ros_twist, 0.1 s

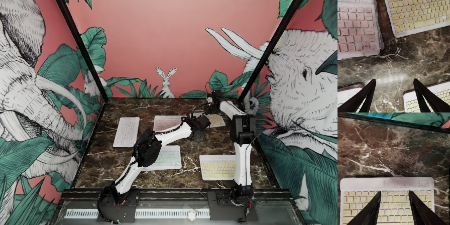R 567 -257 48, 46 7 -88, 15 -99 1, 56. L 326 -110 79, 34 -19 -92, -11 -98 16, 78. Camera -132 60 869, 64 -1 -77, 0 -100 1

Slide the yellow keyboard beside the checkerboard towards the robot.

right_twist: {linear: {x: 0.019, y: 0.001, z: -0.008}, angular: {x: 0.00, y: 0.00, z: 0.00}}
right_gripper: {position: 0.056}
left_twist: {linear: {x: 0.000, y: 0.000, z: 0.000}, angular: {x: 0.00, y: 0.00, z: 0.00}}
left_gripper: {position: 0.077}
